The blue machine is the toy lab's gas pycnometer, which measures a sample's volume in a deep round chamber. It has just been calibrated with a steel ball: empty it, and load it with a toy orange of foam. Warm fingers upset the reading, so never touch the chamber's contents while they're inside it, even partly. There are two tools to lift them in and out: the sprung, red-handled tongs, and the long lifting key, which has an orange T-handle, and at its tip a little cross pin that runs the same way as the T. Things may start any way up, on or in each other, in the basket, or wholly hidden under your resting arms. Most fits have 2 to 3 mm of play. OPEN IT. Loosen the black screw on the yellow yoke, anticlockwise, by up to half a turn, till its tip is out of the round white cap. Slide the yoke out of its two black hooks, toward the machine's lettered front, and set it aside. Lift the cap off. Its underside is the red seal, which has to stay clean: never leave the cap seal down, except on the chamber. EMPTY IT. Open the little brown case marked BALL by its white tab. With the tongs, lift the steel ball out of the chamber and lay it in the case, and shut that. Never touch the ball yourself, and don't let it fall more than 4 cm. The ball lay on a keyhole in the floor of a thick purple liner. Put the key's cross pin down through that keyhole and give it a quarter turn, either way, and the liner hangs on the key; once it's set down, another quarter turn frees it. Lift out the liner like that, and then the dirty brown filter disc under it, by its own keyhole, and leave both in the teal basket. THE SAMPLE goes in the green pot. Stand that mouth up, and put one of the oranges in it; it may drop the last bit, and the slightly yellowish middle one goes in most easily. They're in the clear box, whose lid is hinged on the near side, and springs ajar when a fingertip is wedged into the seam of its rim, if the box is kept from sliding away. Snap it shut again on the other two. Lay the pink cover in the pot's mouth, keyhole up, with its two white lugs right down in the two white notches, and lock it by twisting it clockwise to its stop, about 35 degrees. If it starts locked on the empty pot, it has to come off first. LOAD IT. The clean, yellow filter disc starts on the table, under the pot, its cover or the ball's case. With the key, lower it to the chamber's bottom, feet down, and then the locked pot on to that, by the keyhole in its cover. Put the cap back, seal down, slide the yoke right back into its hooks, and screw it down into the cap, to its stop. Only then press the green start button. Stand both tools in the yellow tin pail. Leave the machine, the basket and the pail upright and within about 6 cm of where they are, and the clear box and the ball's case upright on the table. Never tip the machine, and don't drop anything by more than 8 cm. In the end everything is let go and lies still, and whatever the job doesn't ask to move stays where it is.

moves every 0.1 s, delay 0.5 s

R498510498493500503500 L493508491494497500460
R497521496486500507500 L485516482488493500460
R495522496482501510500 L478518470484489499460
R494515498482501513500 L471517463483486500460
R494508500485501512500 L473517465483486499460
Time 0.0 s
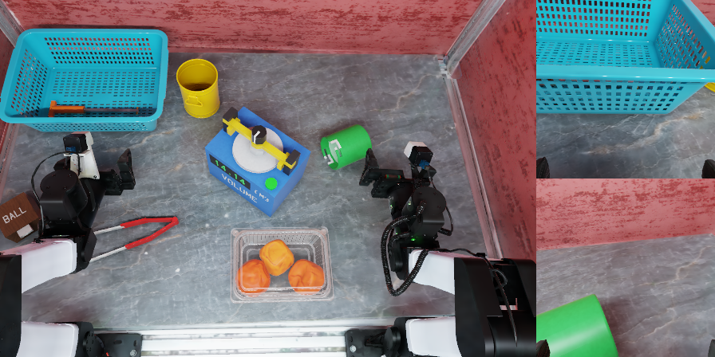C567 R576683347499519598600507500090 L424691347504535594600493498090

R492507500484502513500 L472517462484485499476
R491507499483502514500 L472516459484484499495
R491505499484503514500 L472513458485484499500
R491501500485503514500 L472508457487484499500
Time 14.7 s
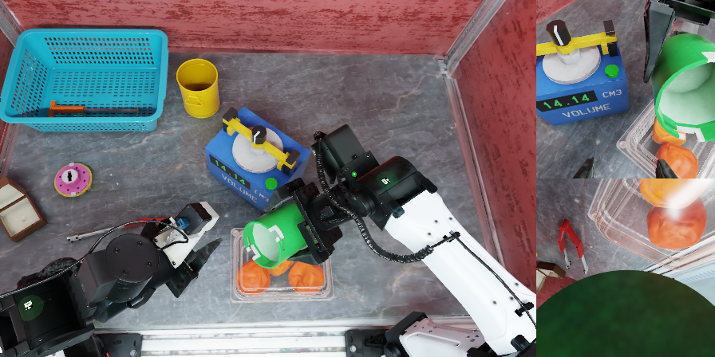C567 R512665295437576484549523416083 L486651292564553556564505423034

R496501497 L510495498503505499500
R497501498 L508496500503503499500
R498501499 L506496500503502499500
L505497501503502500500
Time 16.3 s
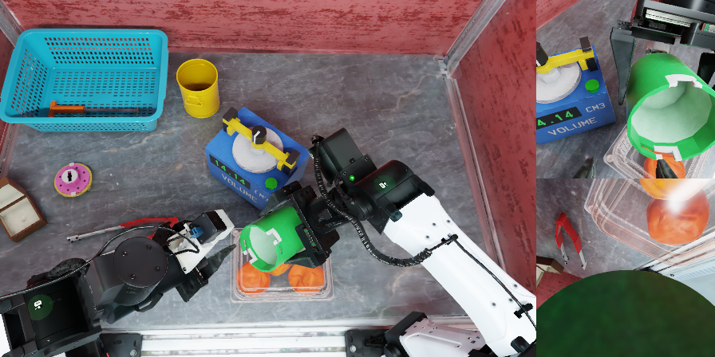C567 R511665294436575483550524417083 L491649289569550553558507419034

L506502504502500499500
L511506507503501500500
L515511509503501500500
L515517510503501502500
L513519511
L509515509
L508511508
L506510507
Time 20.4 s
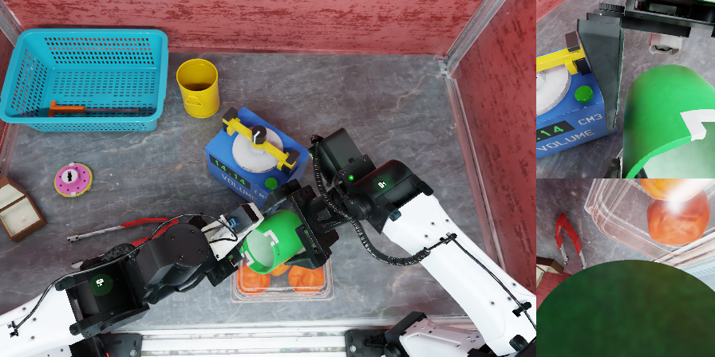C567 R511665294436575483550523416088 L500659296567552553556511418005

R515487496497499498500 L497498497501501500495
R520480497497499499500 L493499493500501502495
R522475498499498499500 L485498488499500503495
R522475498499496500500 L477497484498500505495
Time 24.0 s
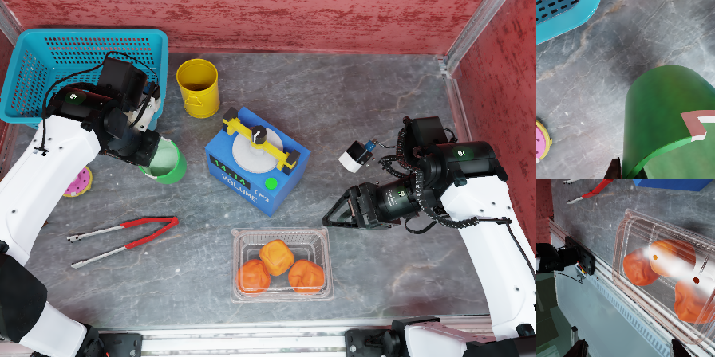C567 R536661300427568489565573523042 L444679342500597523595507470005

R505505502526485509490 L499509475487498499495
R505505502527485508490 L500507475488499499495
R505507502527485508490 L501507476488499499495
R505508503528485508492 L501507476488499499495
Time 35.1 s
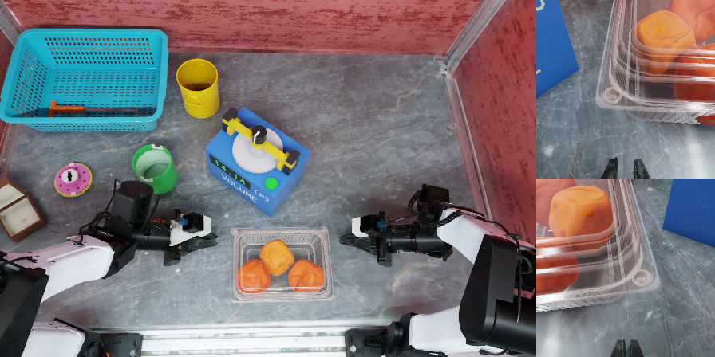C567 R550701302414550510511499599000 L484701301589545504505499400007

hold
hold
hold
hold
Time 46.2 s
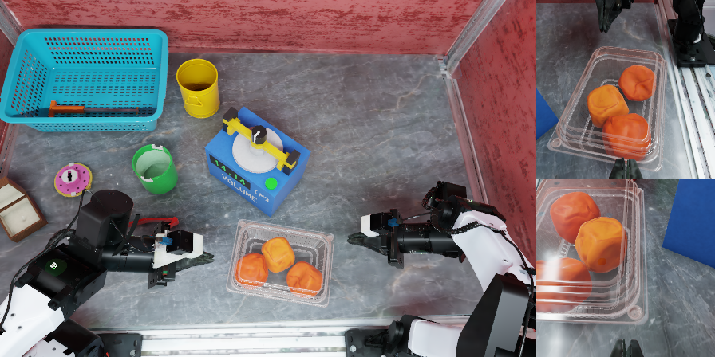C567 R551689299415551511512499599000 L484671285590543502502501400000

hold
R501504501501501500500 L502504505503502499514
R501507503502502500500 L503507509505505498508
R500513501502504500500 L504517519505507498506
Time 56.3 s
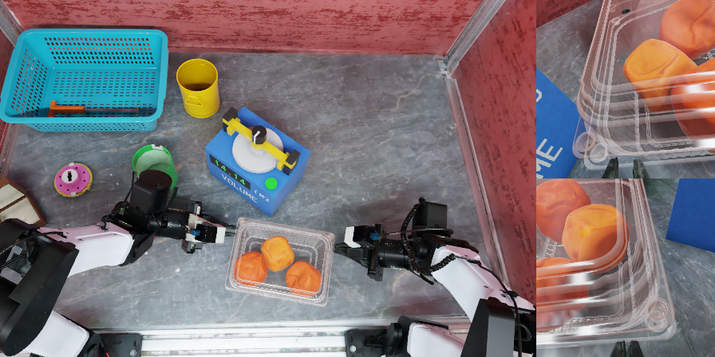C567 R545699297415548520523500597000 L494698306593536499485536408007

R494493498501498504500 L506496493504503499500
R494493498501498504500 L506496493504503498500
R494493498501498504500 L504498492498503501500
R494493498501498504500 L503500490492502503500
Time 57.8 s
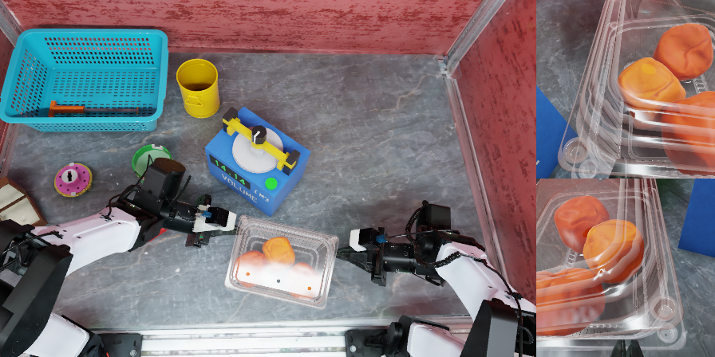C567 R546694294412544517521504598000 L497694304590541486482506402000

R509501498500500492500 L490471478497496503500
R508503497500499492500 L490480480497496503500
R508503498500499492500 L489488482497495504500
R508504498499500493500 L488498486496495505500
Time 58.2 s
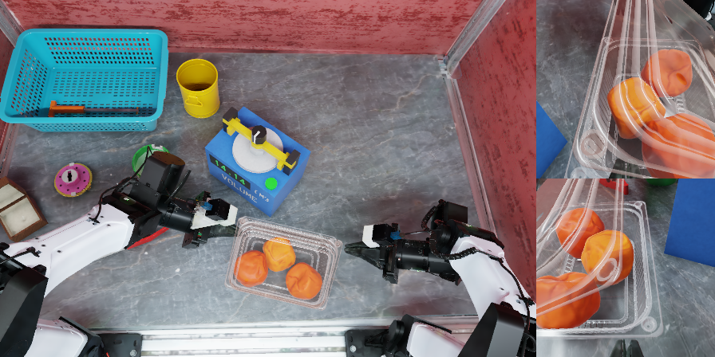C567 R549688295413544520523501597000 L496684300590541484482501402000

R508504499499500493500 L488504487496494506500
R507503499499500494500 L489506489496494506500
R504502499499499495500 L489506489497494506500
R502502499499499497500 L490506492498494505500
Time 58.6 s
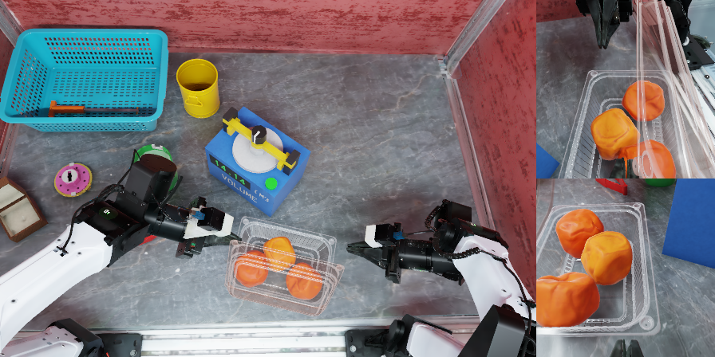C567 R550688295413545520523500597000 L496671292591538484480504402000

R501502499 L491508495498495505500
L492510500498495505500
L492512503498494506500
L488512507498494505500
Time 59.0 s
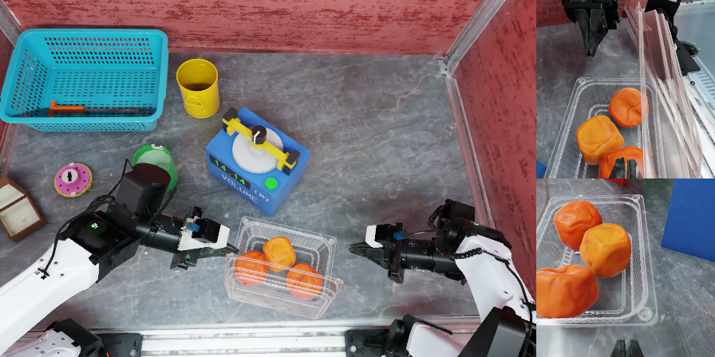C567 R552688295415550520523500597000 L495668286591539483480503402000

L483513509499495505500
L479512511499495505500
L478511511499496504500
L480508509499497503500
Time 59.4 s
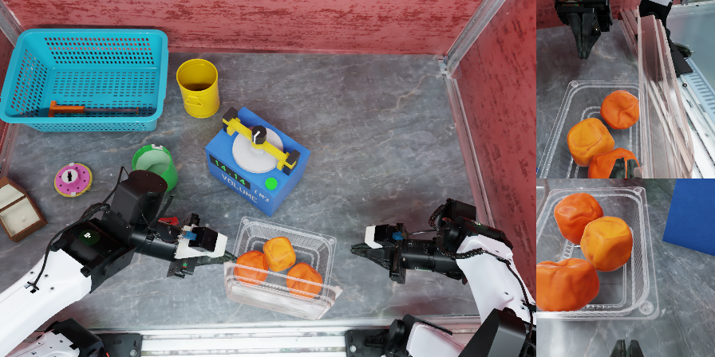C567 R552689294416551519522500598000 L494668284590539482480502402000

L483506508
L486504508
L487503508
L487502509
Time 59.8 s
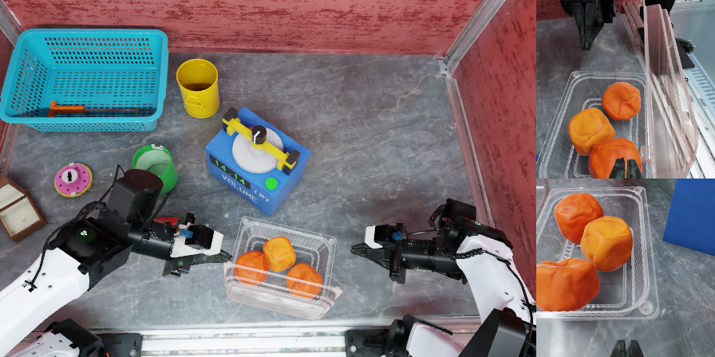C567 R552689294416551519522500598000 L491670286590541484483501402000

L487502509
L489502507
L492502504
L494502503
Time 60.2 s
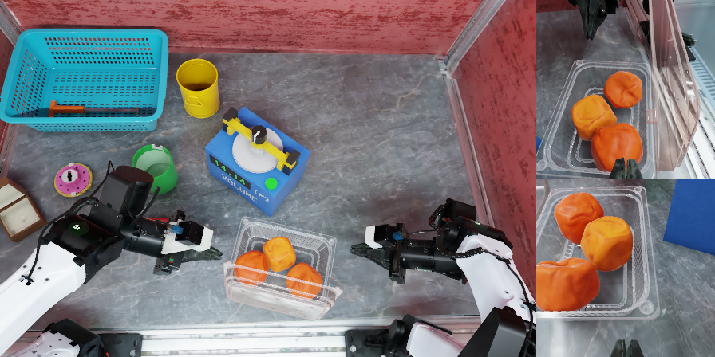C567 R552689294416551519522500598000 L487671287590541484483500401000

L494501504500497501500
L494501504500497501500
L494501504500497501500
L495501503
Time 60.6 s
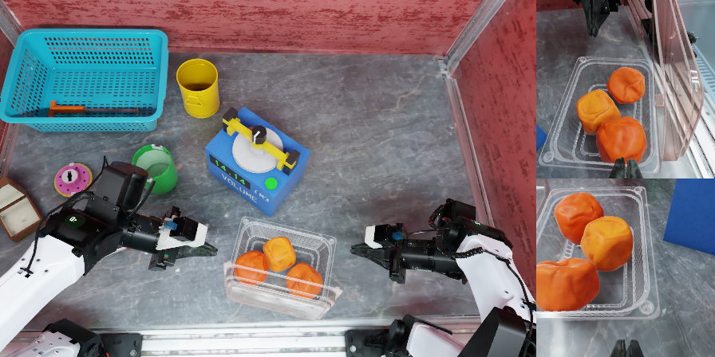C567 R552689294416551519522500598000 L486671288590541484482500402000

L497501502
L498500501
hold
hold
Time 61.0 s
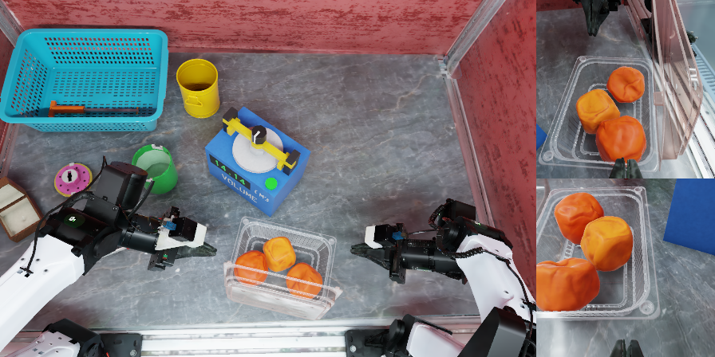C567 R552689294416551519522500598000 L485671289590542485484500401000

hold
hold
hold
R498497498494502500540 L495502501496497504534
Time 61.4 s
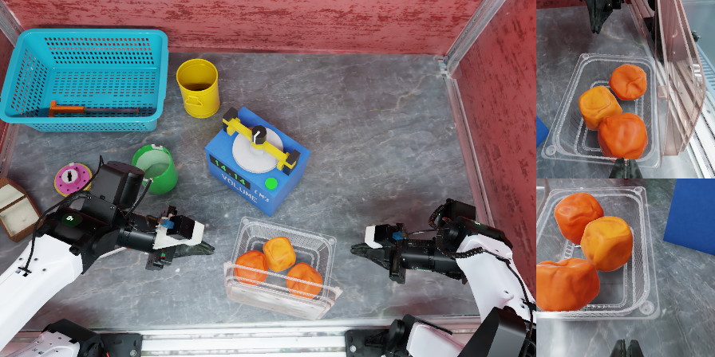C567 R552689294416551519522500598000 L484671289590542486484500401000

R497495497488503500540 L491503501492494507534
R496492497480505499540 L484503505488489510537
R495489495474505498540 L479501508485486512515
R495491494470507495536 L476501512483482513508
R495493493468508492517 L475501513481481514500
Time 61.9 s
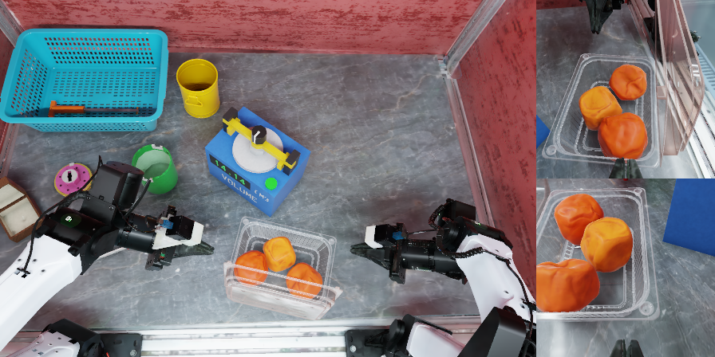C567 R552689294416550519522501597013 L484672289590542486485499401010

R495496493467510490500 L474503513481480514500
R496497494467511488500 L474504514481479514500
R497499495469513485500 L474507514480479513500
R497500496470514484500 L473508515480478513500
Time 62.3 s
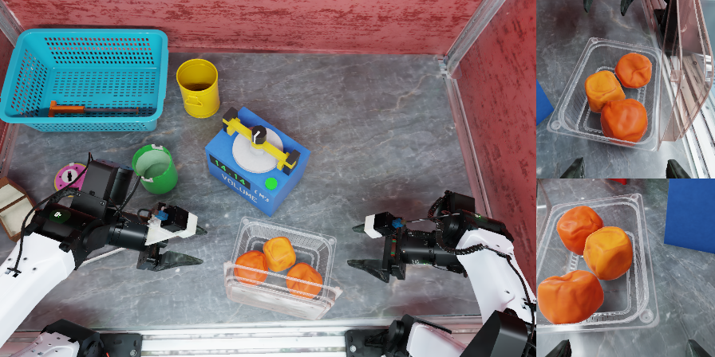C567 R550684296417554513527519594079 L477671292587550493500487401047

R497502497472516482500 L473510515480478512500
R498502498474517481500 L473510515480477512500
R498502500476519480500 L473511515480477511500
R498502501479520480500 L473511516480476511500
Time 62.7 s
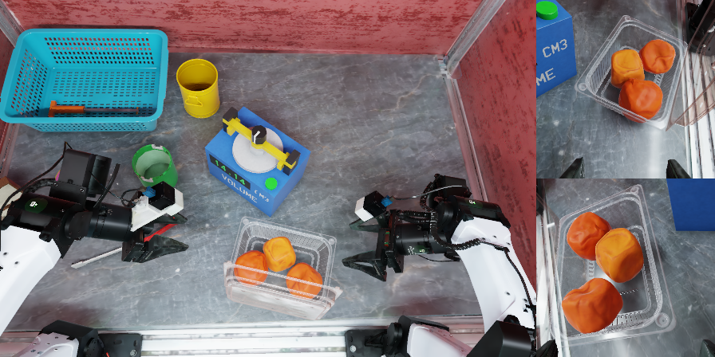C567 R547682295421561504534539585080 L470670297582557502519476405047

R498502503481521480500 L472512516481476511500
R498503504483522479500 L472512515481476511500
R497502507485524479500 L472512515482475510500
R496502508487525479500 L472512515482475510500
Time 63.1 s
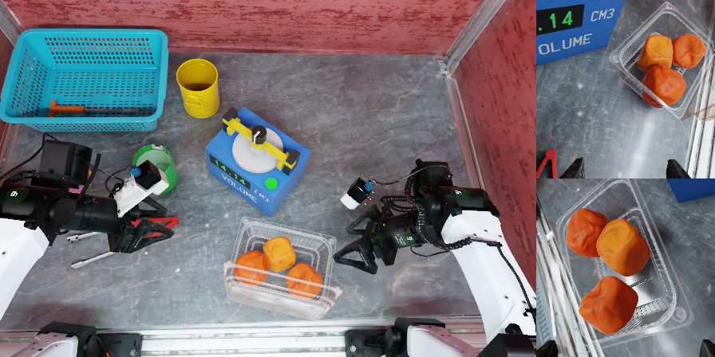C567 R544681295431572495550553569080 L462671302574566510542465416047

R496502511489526479500 L471513515482474509500
R495502512491527479500 L471513516483474509500
R494502514493528479500 L470513516483473509500
R493502514495529480500 L470512516484473509500
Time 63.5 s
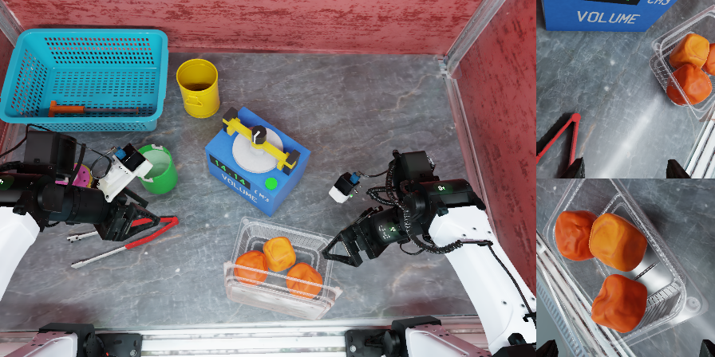C567 R540681294444582490570554547080 L453673308564575516565458437047

R492502514497530480500 L470512516484473509500
R491502515499531481500 L470512515485473509500
R489502515501531482500 L470513515485472509500
R488501516502531482500 L469514515485472509500
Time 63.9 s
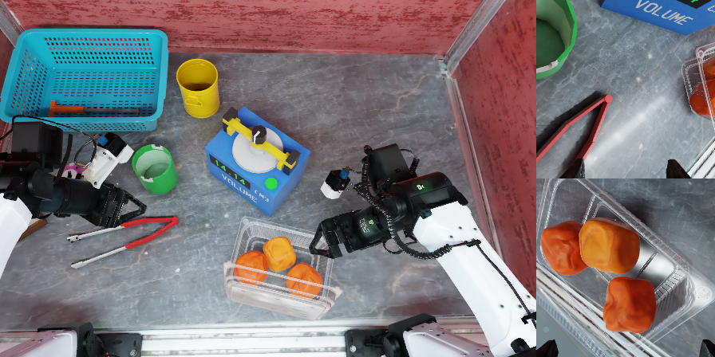C567 R537681294455589489584546528080 L445675312555581518579456458047

R486502515503529483500 L469514515486472509500
R484503514504528484500 L468514516486471509500
R484505511505526484500 L468514515487471510500
R483506510506525484500 L468514516487471510500
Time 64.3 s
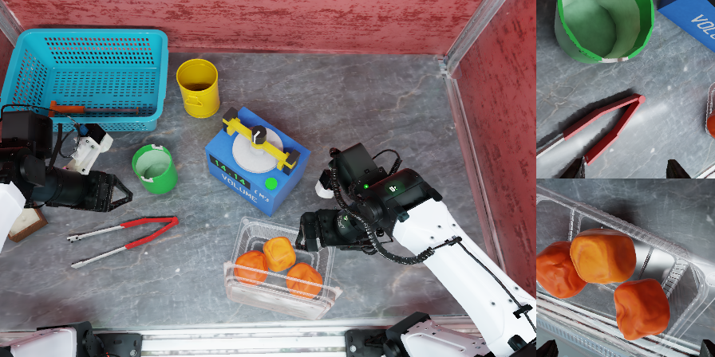C567 R531681295470595492595530502080 L436678317543588520590459488047

R483508510507525484500 L467514515488471510500
R484509510508526483500 L467515515488470510500
R489509510508522485500 L467516514489470510500
R493507510508519487500 L468517515489471509500
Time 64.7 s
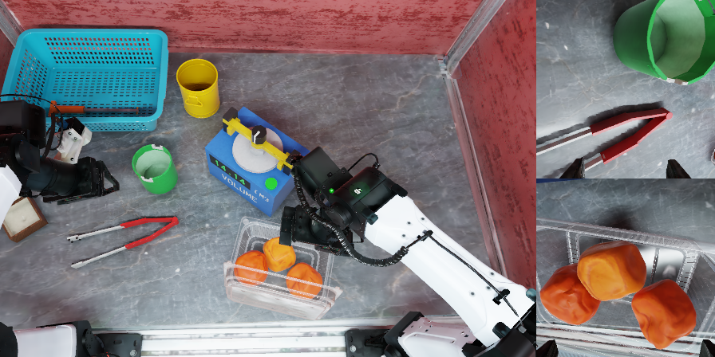C567 R524682295481598494597518484080 L429680322533592520593464512047

R500503511508514491500 L468518515490472509500
R503499511508509493500 L467518516491473510500
R505498510507506495500 L468519515491473510500
R505498510507503495500 L469519515492475511500
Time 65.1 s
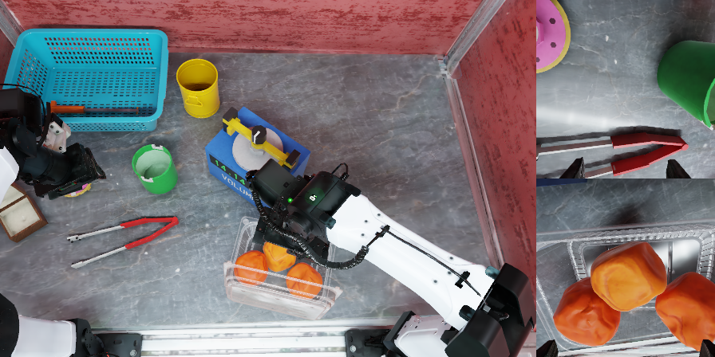C567 R516686294493600497594505466080 L421683327521596517588473539047

R504499509507502495500 L475516511494480509500
R504499509507502496500 L477515508495482509500
R503499508506501496500 L480513507495484508500
R503499507504501497500 L480513508496485507500
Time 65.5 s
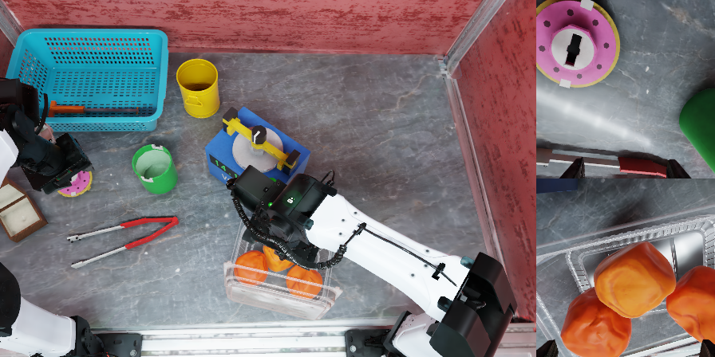C567 R515686295498600498590501457080 L412688332511599512576484563047

R502499505503500498500 L482513507496486507500
R501500502 L484512504496488506500
L487509503496490506500
L488509503496491506500
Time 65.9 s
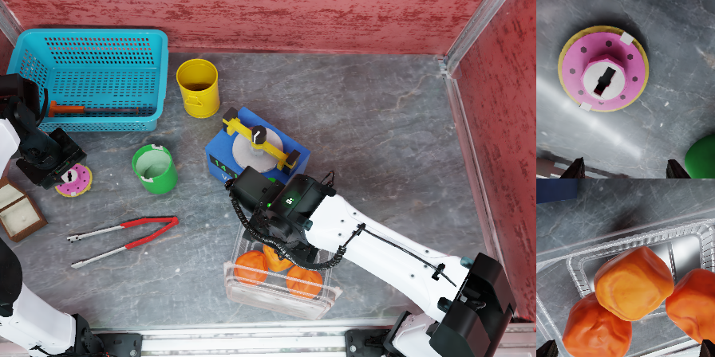C567 R516686296500600502590500456080 L408691334504599510567490573047

L487510503496491506500
L487512502496491505500
L488512501496492505500
L490510500496494505500
